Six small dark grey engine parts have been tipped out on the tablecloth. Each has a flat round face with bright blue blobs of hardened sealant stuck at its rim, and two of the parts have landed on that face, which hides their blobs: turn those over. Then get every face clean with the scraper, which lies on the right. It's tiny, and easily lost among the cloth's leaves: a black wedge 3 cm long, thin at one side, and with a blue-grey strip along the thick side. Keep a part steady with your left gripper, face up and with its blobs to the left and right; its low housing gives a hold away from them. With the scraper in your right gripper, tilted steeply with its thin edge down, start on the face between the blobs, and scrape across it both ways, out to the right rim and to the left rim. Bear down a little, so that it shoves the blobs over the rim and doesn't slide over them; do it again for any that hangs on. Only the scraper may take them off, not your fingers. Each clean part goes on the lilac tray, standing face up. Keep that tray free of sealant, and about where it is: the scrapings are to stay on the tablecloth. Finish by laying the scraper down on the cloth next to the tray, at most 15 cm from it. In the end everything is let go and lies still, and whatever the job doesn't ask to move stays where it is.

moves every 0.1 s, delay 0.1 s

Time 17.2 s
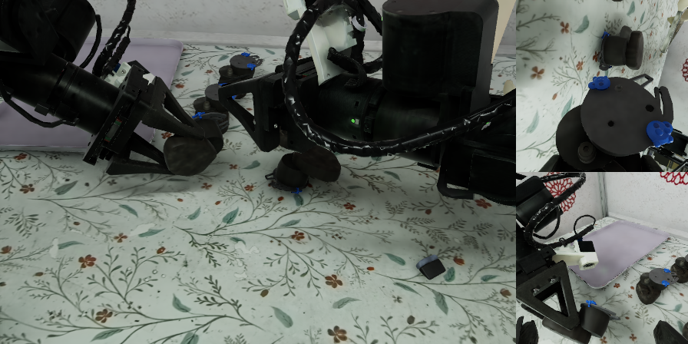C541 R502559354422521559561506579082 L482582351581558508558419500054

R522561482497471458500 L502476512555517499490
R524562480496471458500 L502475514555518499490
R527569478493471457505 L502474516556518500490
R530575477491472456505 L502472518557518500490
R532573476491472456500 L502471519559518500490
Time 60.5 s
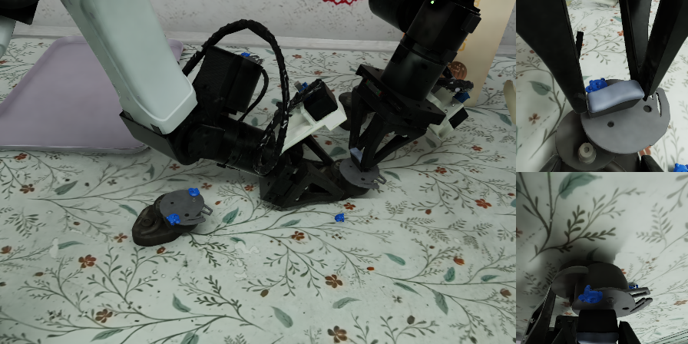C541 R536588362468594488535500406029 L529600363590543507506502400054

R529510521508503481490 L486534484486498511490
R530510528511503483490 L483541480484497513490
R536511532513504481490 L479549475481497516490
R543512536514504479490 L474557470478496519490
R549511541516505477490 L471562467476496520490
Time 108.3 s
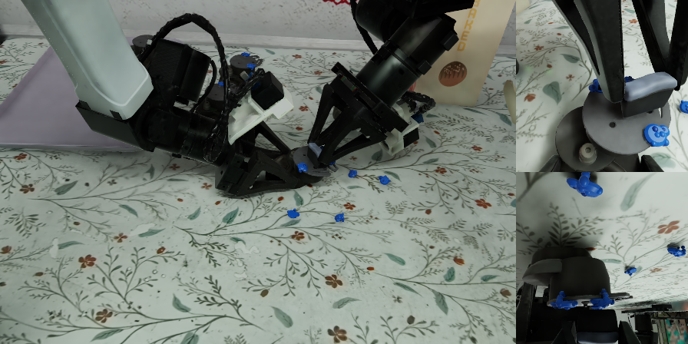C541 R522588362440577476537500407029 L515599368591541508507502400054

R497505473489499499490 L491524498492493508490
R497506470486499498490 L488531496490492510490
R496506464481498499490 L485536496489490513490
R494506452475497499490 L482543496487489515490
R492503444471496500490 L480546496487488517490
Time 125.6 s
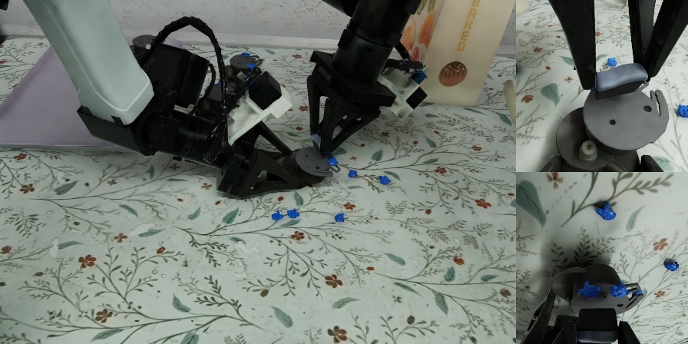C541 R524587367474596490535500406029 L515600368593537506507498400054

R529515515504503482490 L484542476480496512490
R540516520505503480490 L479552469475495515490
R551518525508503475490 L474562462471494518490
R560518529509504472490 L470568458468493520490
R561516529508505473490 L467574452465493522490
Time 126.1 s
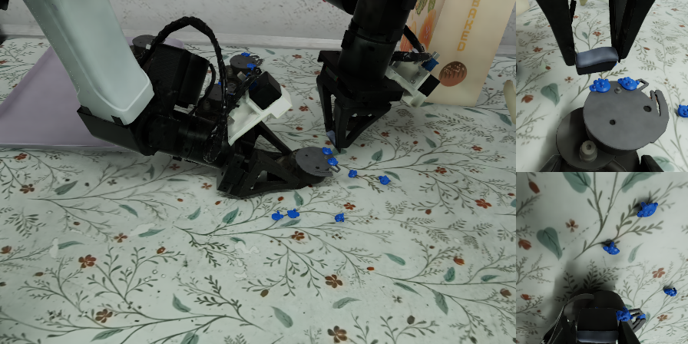C541 R533588373490600499532502405029 L515600368593537506507498400054

R550514521506503477490 L466576449463493523490
R541512516504502480490 L465579447462493524490
R532511511502501484490 L474559460470495518490
R527511508501500487490 L483539472477497512490
R506495499498496498490 L490521482486499507490
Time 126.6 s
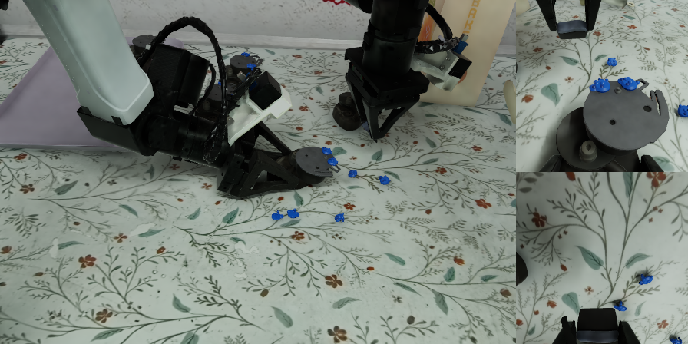C541 R543588378505600506529505404029 L515600368593537506507498400054

R487478491495491509490 L497504490494501502490
R478478485489492519490 L500482495500503498490
R473480483486494526490 L502459500507506494490
R483488487488496519490 L492456492501505496490
R494495492492498511490 L484452485496504498490
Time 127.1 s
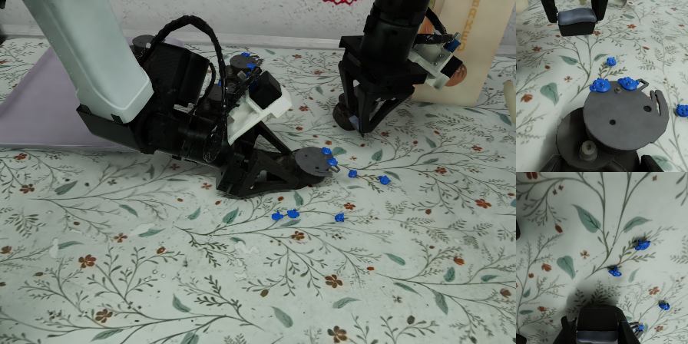C541 R535583373483598495534501406029 L515598367592539506507498400054

R500497497496498504490 L484457491497502499490
R503499501 L486469494497500499490
R505499502 L492484492496502499490
R506499503 L496492490496503499490
R506500504 L498490491497503498490
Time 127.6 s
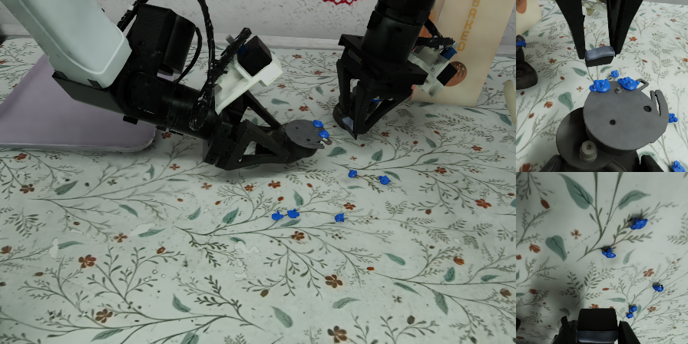C541 R534582372479597492536500407029 L511590368591541508510496401054

R505501503 L499487493499503497490
R503503501 L499485494500503496490
R501504500 L500485493500503496490
R501504500 L500485494500503496490
R501503500 L500486494501503496490
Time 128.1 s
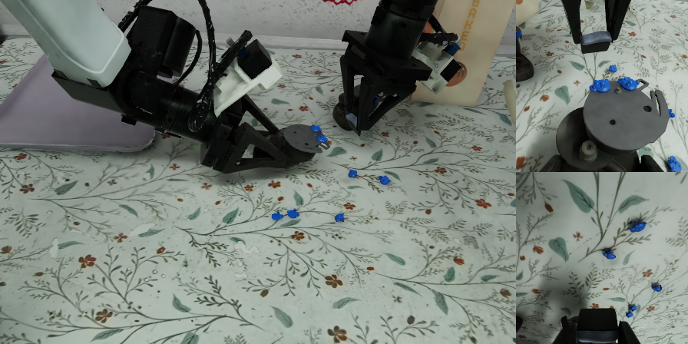C541 R535582373479597492536500407029 L510589368591542508510496401054

R501503501 L500490494500503496490
R500503501 L500496493499503497490
R500503500 L501500494498503498490
R500503500 L501501497
hold
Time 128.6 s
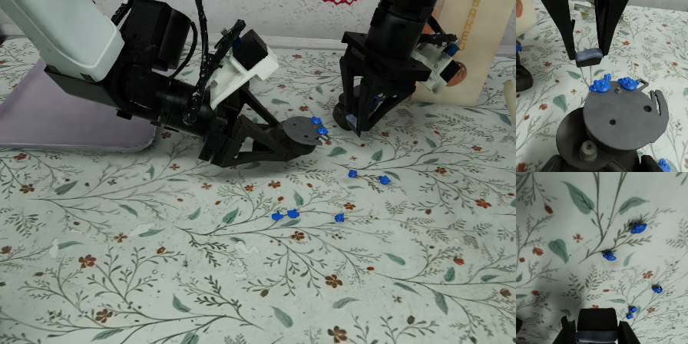C541 R535582373480598492536500407028 L510586366592539505507496400054

hold
L500502501
L500502501
L500502501
L500502501
L500502501
L500502501
L500502501
L500502501
R501499498499500501490 L502506502
R501497496 L504511503500499500490
R501494494498500503490 L507517504
R501492492497500504490 L510521504501498499490
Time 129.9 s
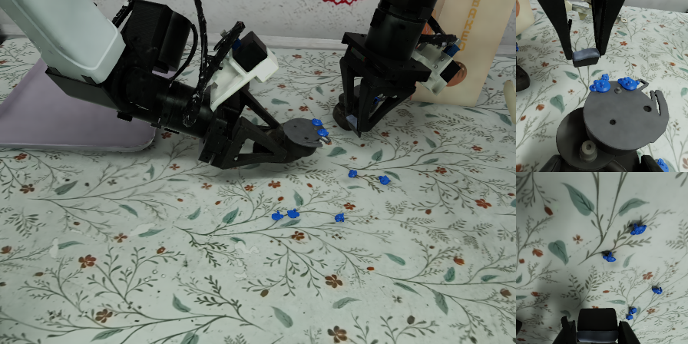C541 R535582373480598492536500407028 L510589366592538505507495400054

R502489491496499505490 L513521505
R503486491496499506490 L514520507503498499490
R503484492497500506490 L516519507504499499490
R501481493498501507490 L517517509504498499490
R492483495501502507490 L512513507503498500490
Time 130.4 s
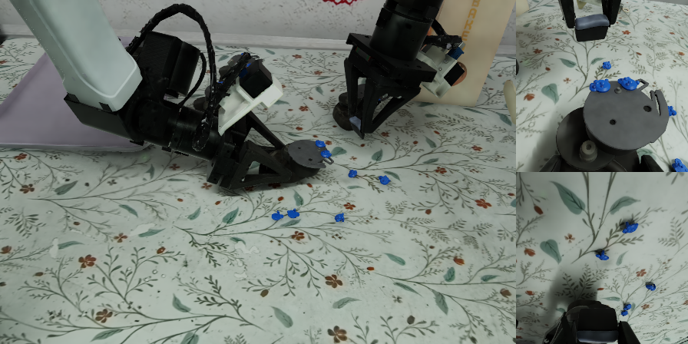C541 R536582371477597488536497407028 L513597366593537503506494400054

R483485496503503508490 L507509504503498502490
R472496492502503506490 L504504504503498502490
R462506489501503504490 L504503504503497502490
R461513487501501504490 L504503504503497502490
R467518488500501503490 L504503504503497502490
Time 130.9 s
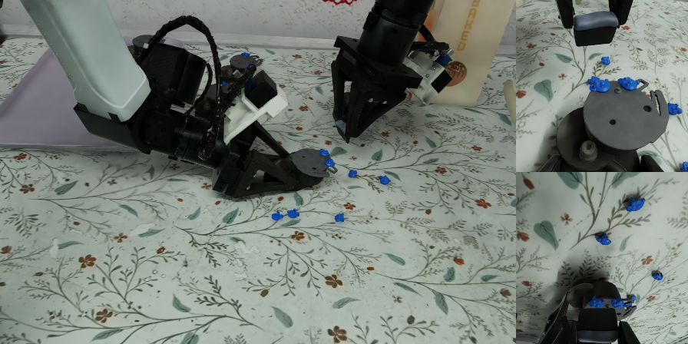C541 R527583368474596489535499406028 L514599366593537503506493400054

R483512492500500503490 L504503504503497502490
R492501495 L504503504503497502490
R496495497500500503490 L503503504502498502490
R496493498500500503490 L501503503
R497493498500500503490 L500502503
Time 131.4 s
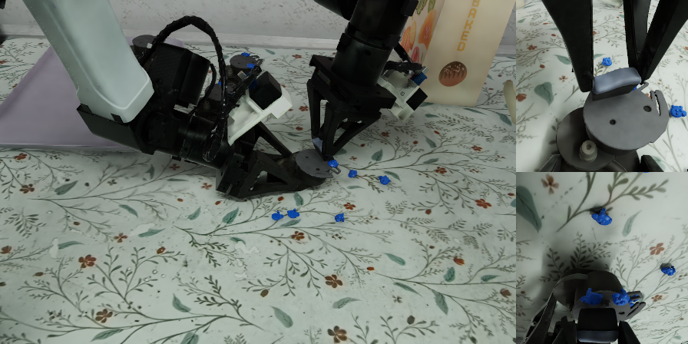C541 R524587366474596488536498407028 L515599366592538504506495400054

R497493498500500503490 L499502503
R497493498500500503490 L499502503
R497493498500500503490 L499502502
R497493498 L499502502
R498494499 L499502502
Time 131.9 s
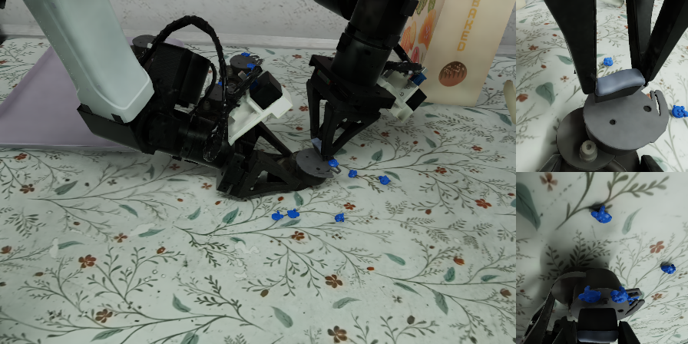C541 R524587366473596488536498407028 L515599367592538505507496400054

R499494499 L499502502
R499494500 L499502501
R499495500 L500502500
L500502499
L500502499
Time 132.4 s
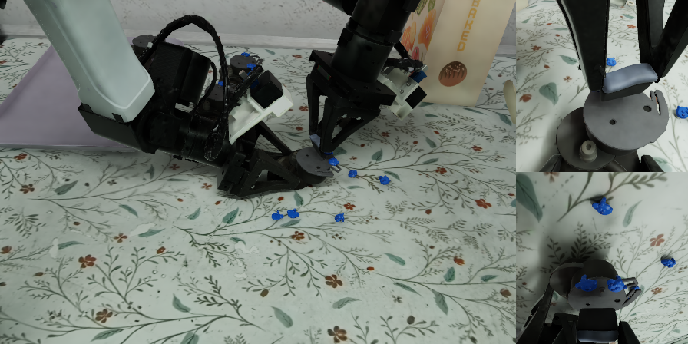C541 R523585366472595488536499407028 L515599367592538506507496400054

L499502498
L499502498
R499499496501499502490 L498503496497500497490
R497497492503498505490 L497504493496501494490
R502507492502499499490 L498504493496501495490
R506515498503500492490 L498503491496502496490
R512519497501500485490 L495510489493500501490
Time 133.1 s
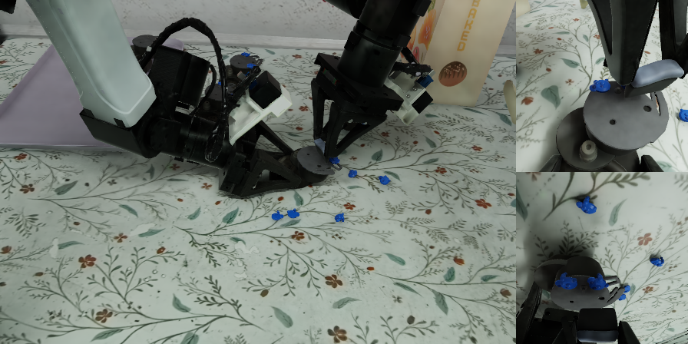C541 R524585363471595489536500407028 L516600368593535506508496400054

R521520492499500480490 L492517488491498504490
R528521488497500478490 L491521486490498505490
R533521486496500477490 L489525485488497506490
R535521488495501479490 L485534482485496509490
R535520489494501480490 L482542479482494511490
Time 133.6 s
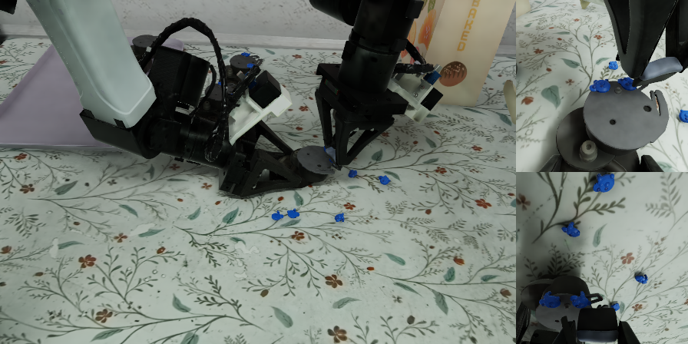C541 R528587361485598491536497407028 L516600368593535506508496400054

R558520481490501471490 L475555474477492516490
R580520473486500461490 L468567468472490520490
R596517468483499454490 L463575464468489523490
R604513464481498450490 L459583460465487525490
R578503473484497462490 L457585459463487526490
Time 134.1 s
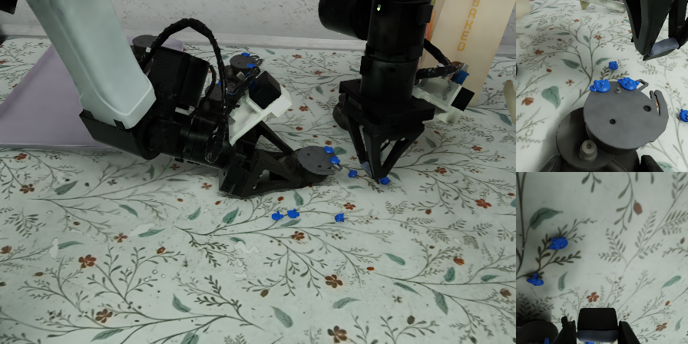C541 R546590355512597481530478407028 L516600368594535506508497400054

R557498480488495471490 L455587457462487527490
R541499485490495479490 L464566471470489521490
R532501488491496483490 L473544485479490515490
R484490508502497508490 L484524490487495508490
R439478528513498532490 L494504496494499502490
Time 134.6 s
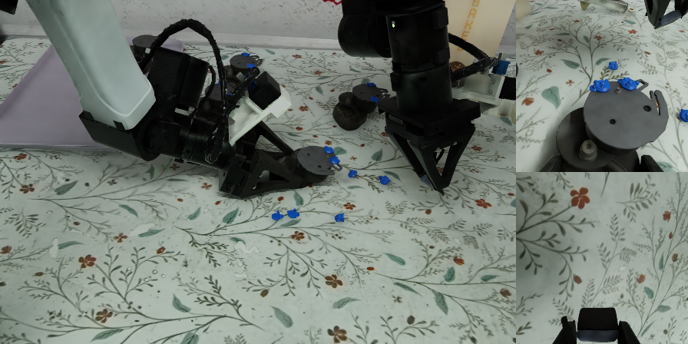C541 R556588352529593476528468409028 L516600368594535506508497400054

R401481540514497551490 L499493497499501499490
R380487544511496561490 L504482499503503496490
R407502535504496548490 L504482499503503496490
R439514527498497533490 L504483499503503496490
R474521518498499512490 L503483499503503496490
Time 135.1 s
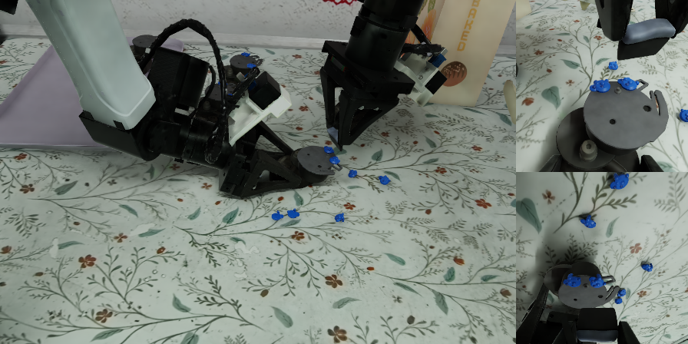C541 R524583365473596490537501407028 L516600368594535506508497400054

R493521513501501498490 L503483499503503496490
R508517509502501489490 L499498494497501500490
R516516504501501483490 L495514489492500504490
R520516508501501482490 L493520485489499505490
R522517509502501481490 L490526482487499506490
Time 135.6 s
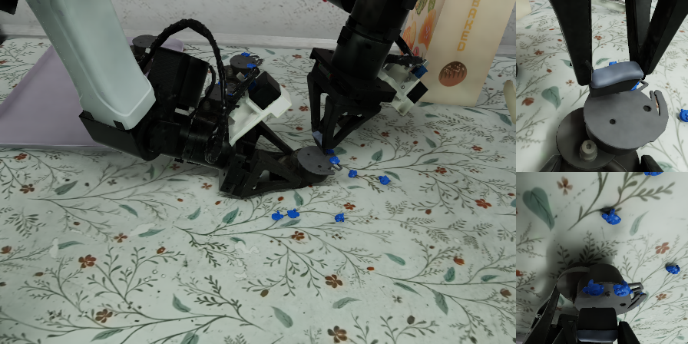C541 R525586368476597491536500407028 L516600368594535506508497400054

R523517511503501483490 L487534478483498509490
R525516511503501485490 L484543474479497512490
R541519519505502479490 L478556465473495515490
R558521526508502472490 L472568457467494519490
R572522532510504467490 L468575450463493522490
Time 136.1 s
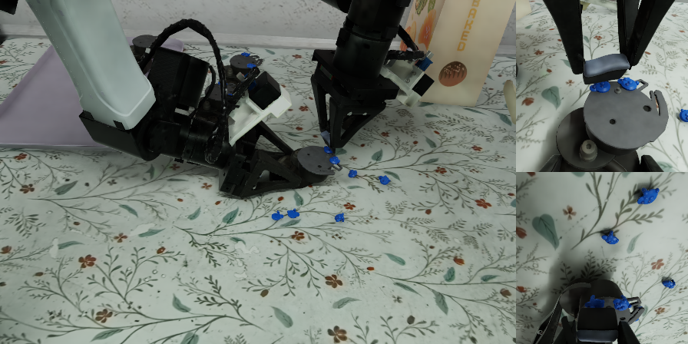C541 R531587371490599497534500406028 L516600368594535506508497400054

R571519530509504468490 L464583444459493524490
R556514521507502474490 L462585441457492525490
R544512514504500478490 L461587439456492526490
R532512509502499483490 L470566453465494520490
R525511506501499487490 L480544468473497513490
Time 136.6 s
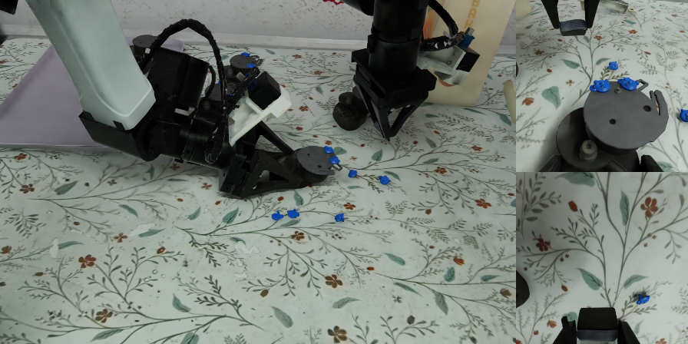C541 R548589380514599508529503404028 L516600368594535506508497400054

R497494497497495503490 L488524478483499507490
R472477490494490518490 L496505488493501502490
R459476482488491529490 L498482494500504498490
R455478478484493535490 L500458499507506493490
R470488482486495525490 L491454491502505496490
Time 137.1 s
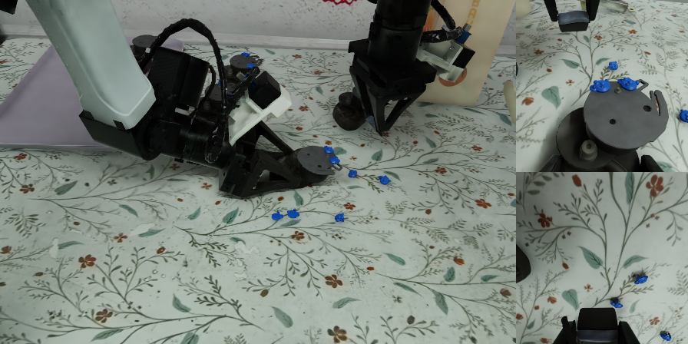C541 R540583377494600501535503406028 L516599368593536506508495400054

R484497488490497515490 L483451485498505498490
R493499495495498507490 L483457489498502498490
R497500499497498503490 L485472493498501499490
L491489491497501499490
R501501501 L494498489496502500490
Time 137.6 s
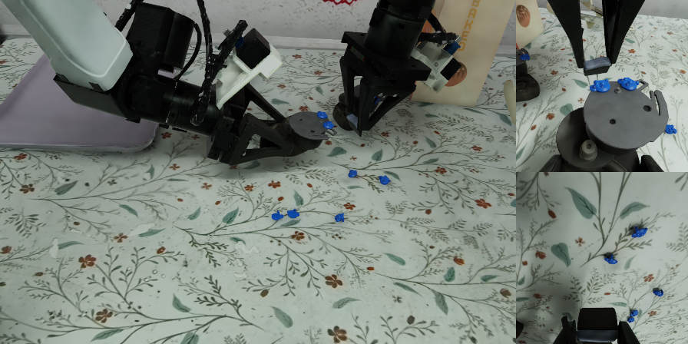C541 R536582373481598493536500407028 L512587369593535507509496401054

R502502502 L496496490498503499490
R502504501 L497494491499503498490
R502504501 L497493492500503498490
R501505501 L497492493501503498490
R501505500 L498492493501503498490
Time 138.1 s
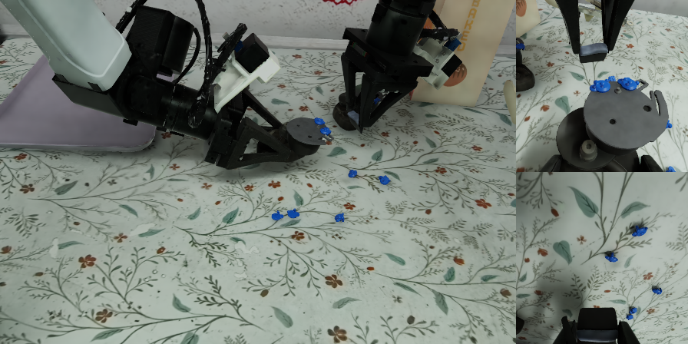C541 R536582374481598492537500407028 L511589368593537506509493401054

R500503500 L499491494501502498490
L500490496501502497490
L501492497501502498490
L501496499
hold
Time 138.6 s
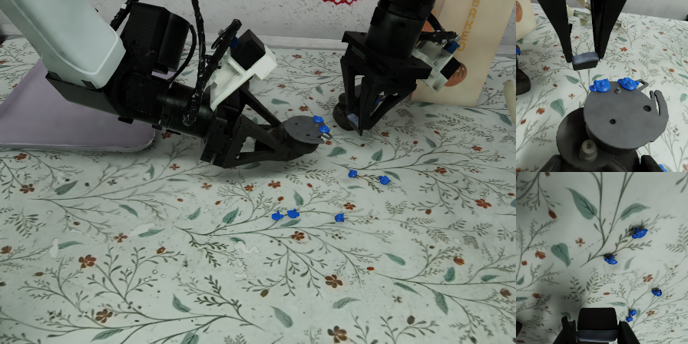C541 R536582374481598492537499407028 L511586366594535504507494400054

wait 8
R501498497499500501490 L502506503
R502496494498499501490 L504511504500498500490
R502494492497499502490 L507517505501498499490
R502491492497499503490 L510523507
R503489493498499505490 L512529508501498500490
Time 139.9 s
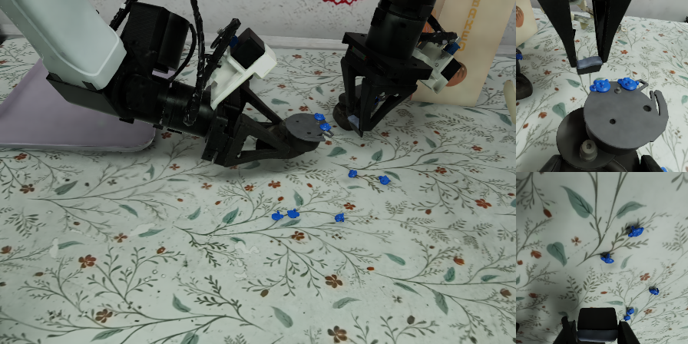C541 R536582373481598490537498407028 L511586367594533505507496400054

R503486494498500505490 L514529510501498500490
R503483496499500506490 L516527509
R502481495500500506490 L516525509502498500490
R493482498503502507490 L511521506501498501490
R484484500505503507490 L506518502
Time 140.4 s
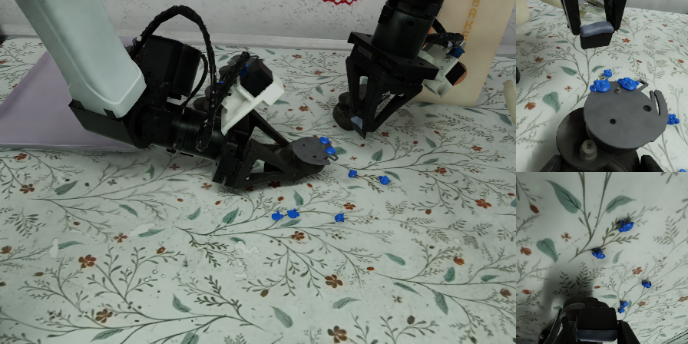C541 R537581371477596486537495407028 L514596367594533503506494400054

R472495495504503505490 L503513502500497502490
R463507491502502503490 L503511503501497502490
R463517486 L503512502500497502490
R470524487501500502490 L503512502500497502490
R486519491 L503512502500497502490
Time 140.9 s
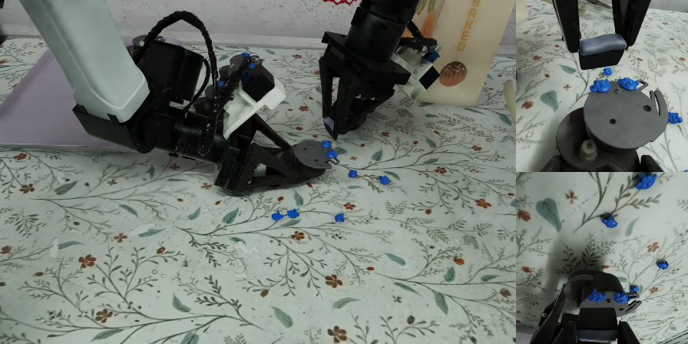C541 R525583368473596488537499407028 L515597367594533503505494400054

R494508494501500501490 L503512502500497502490
R499501498 L502511502500498502490
L501507502
L500504502
hold
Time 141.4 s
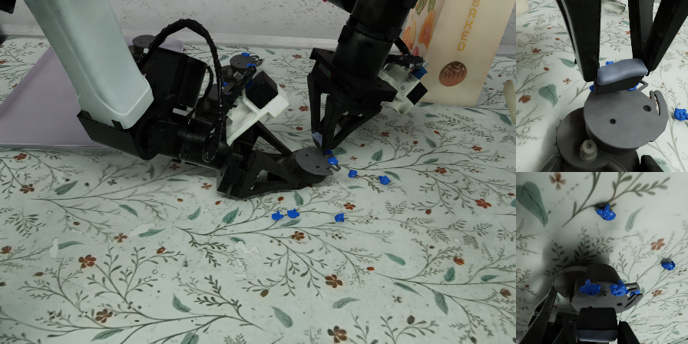C541 R524585367473596488537499407028 L515599367594534505507494400054

hold
hold
R500497500
R499496500
R499495500
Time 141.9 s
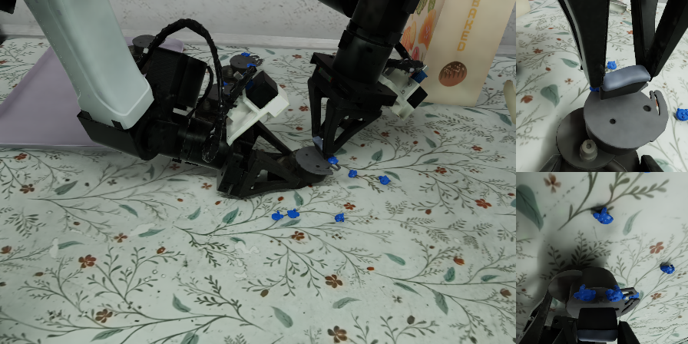C541 R524587366473596488537498407028 L515600368594534505507495400054

R499495500
R499496500
hold
hold
hold
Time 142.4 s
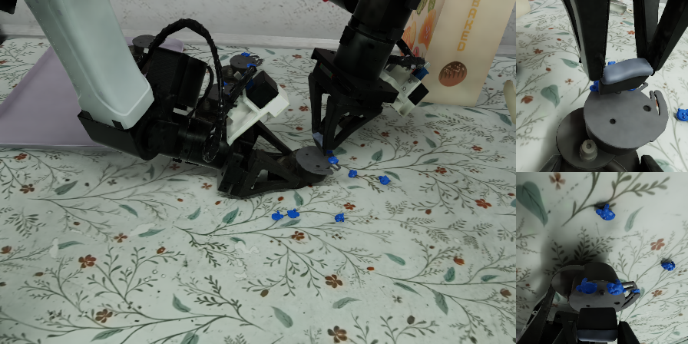C541 R524585366473596489536500407028 L515600368594534505507495400054

hold
R496503507502501499490
R492505514504502497490
R494507514504501495490
R497511511504501492490
R509518504500501488490
R518520500498501484490
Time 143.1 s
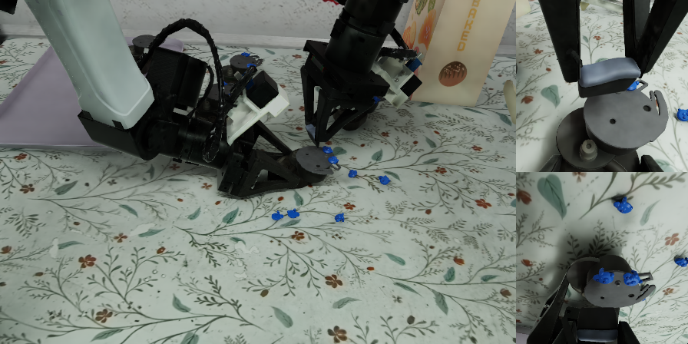C541 R522585369476597494536503407028 L515600368594534505507495400054

R518520502498501486490
R514518504499500488490
R508515504499500492490
R506513504499500493490
R506513503499500494490
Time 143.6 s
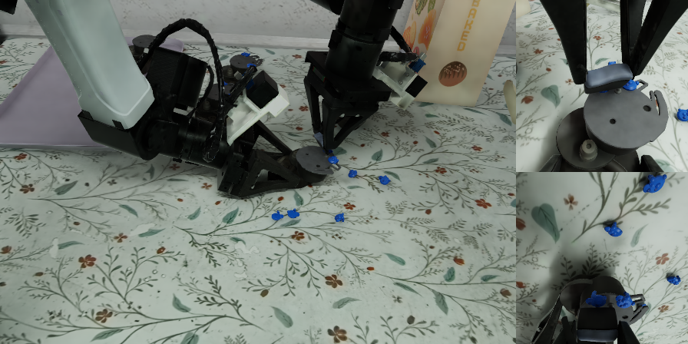C541 R525587369484598494536500407028 L515600368594534505507495400054

R506512503499500494490
R507513503499500495490
R506512503499500495490
R507512503499500495490
R507511502499500495490
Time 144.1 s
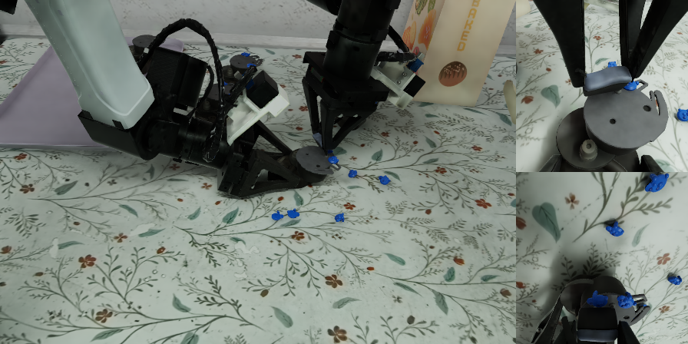C541 R524587369485599494536500407028 L515600368594534505507495400054

R506510501499500496490
R506510501499500496490
R506509501500500496490
R506509501500500496490
R506510501500500497490
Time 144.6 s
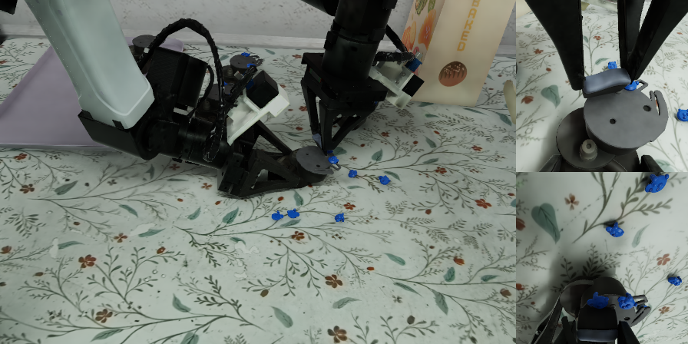C541 R524587369486599493536499407028 L515600368594534505507495400054

R506509501500500497490
R506509501500500497490
R506510501500500497490
R506510501500500497490
R506510501500500497490
R515509505501501493490 L493520489491498505490
R523508510502501489490 L485539478482496511490
R536510515504502484490 L480550471477495514490
R548513521507502480490 L475561464472494517490
R563513527510503474490 L470571456467493521490
R577514533512505468490 L465581447462492524490
R589513538514506463490 L460589439458492527490
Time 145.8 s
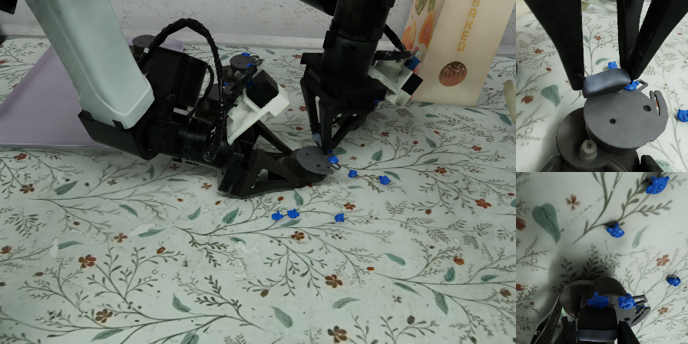C541 R524587369487599492538498407028 L515599368594534505508494400054

R600513543516508459490 L455595433455492530490
R500500500500500500490 L500500500500500500490
R500500500500500500490 L500500500
L498506496497500501490
R498500499 L497506497497499502490
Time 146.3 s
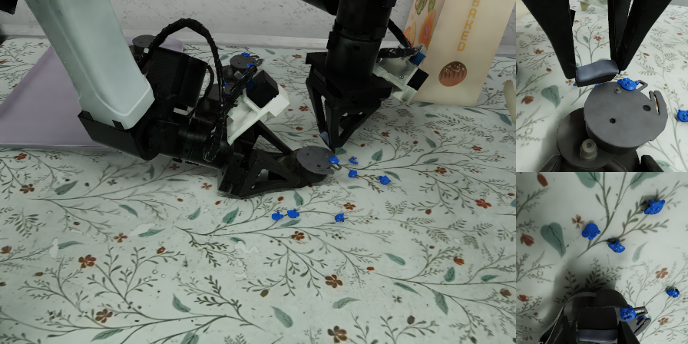C541 R527588371491599495537498407028 L515599368594534505508495400054

L497507496497499502490
L497506496497499502490
L497506497497499502490
L497506496497499502490
L497506496497499502490
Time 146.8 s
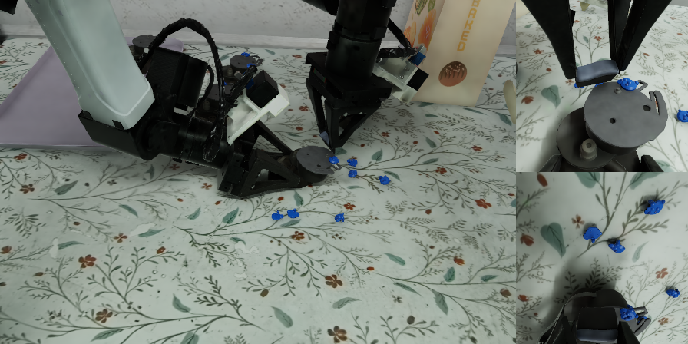C541 R527588371491599495537498407028 L515599368594534505508495400054

L497506496497499501490
L497506496497499501490
L498506496497500501490
L498506496497500501490
R498493498500500502490 L498506496497500501490
R497486497 L498506496497500501490
R493485493498501506490 L498506496497500501490
R489485489497501510490 L498506496497500501490
R483485485497501516490 L498506496497500501490
R480485481497502520490 L498506497497500501490
R481485480496501519490 L499505497497500501490
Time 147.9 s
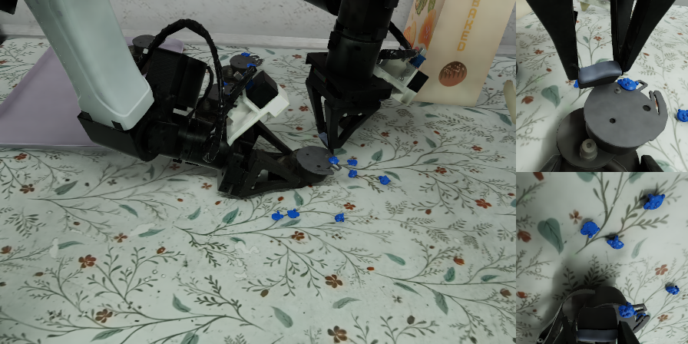C541 R526588370486599495536501407028 L515599368594534506508495400054

R482486480495501517490 L499505497496500501490
R487495484495500511490 L499505497496500501490
R491504485494501507490 L499505497496500501490
R495507484495500500490 L499505497497500501490
R498509482495500493490 L499505497497500501490
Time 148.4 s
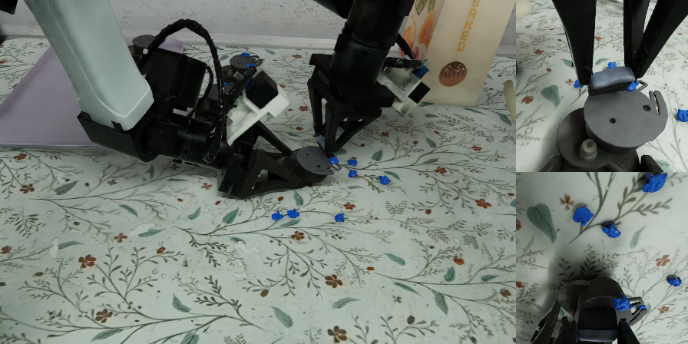C541 R525588368480598495535503406028 L515599368594534506508495400054

R498509481495498495490 L499505497497500501490
R497510480493497499490 L499505497497500501490
R498510480492498501490 L499505497497500501490
R498510480492498501490 L499505497497500501490
R498510480492498501490 L499505497497500501490
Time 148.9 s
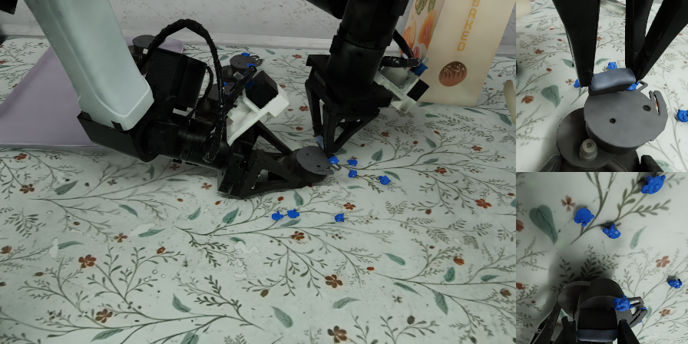C541 R525588368483599497535503406028 L515599368594534506508494400054

R498510480492498501490 L499505497
R498510480492498501490 L499504497
R498510480492498501490 L499504498
R498510480492498501490 L499503498
R498510480492498501490 L499503498
R498510480492498501490 L499503498
R498510480492498501490 L499503498
R498510480492498501490 L499503498
R498510480492498501490 L499503498
R498510480492498501490 L499503498
R498510480492498501490 L499503498
R498510480492498501490 L499503498
R498510480492498501490 L499503498
R500500500500500500490 L499503498
L499503498
L499503498
L499503498
R500491496 L501501498500501501490
R501481493498500501490 L502499499502502501490
R498472491496498504490 L502499498
R494465488495497507490
R490475486495497512490 L500499499503501501490
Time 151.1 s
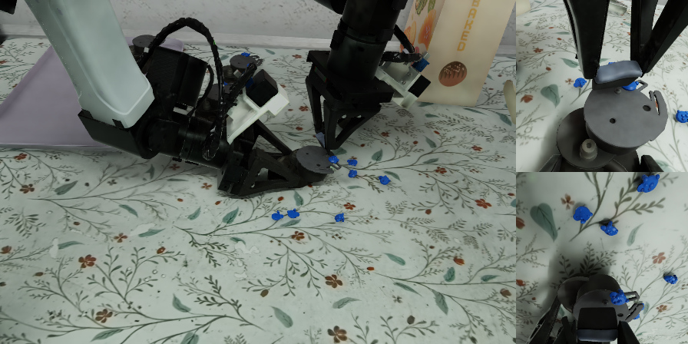C541 R525584367483598495535501407028 L515599368594534505508493401054

R486488485495496515490 L500499500503501501490
R492495487495498510490 L500499499503501501490
R496495493498499506490 L501499499504501501490
R496489499501500505490 L501499499504500501490
R497489500501500504490 L500499499504500501490
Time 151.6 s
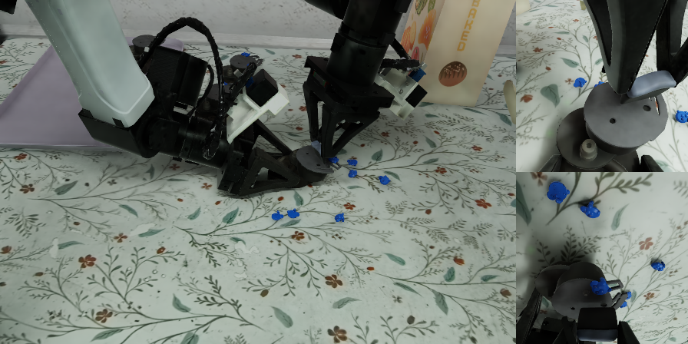C541 R523586364479597489537497407028 L515599368594534504507492401054

R497489499501500504490 L500499500504500501490
R497489499501500504490 L500499500504500501490
R497489499500500504490 L500499500504500501490
R497489499500500504490 L500499500504500501490
R498490499501500504490 L500499500504500501490
R498490500501500504490 L500499500504500501490
R499490500501500503490 L500499500504500501490
R499492501 L500499500504500501490
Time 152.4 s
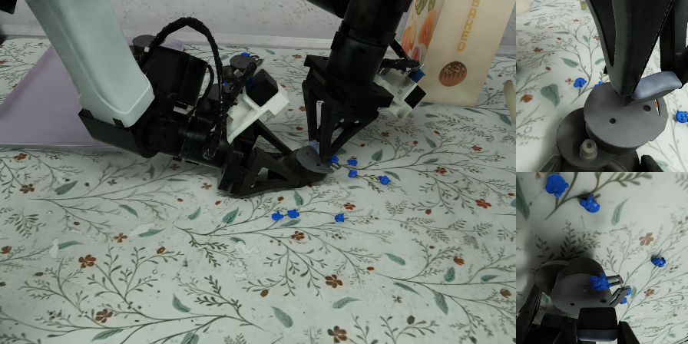C541 R523585363476596488537498407028 L515599368594534504507492401054

R500495500 L500499500504500501490
R500498500 L500499500504500501490
L500499500504500501490
L500499500504500501490
L500499500504500501490
R502506504502503499490 L500499500504500501490
R502511507504505499490 L500499500504500501490
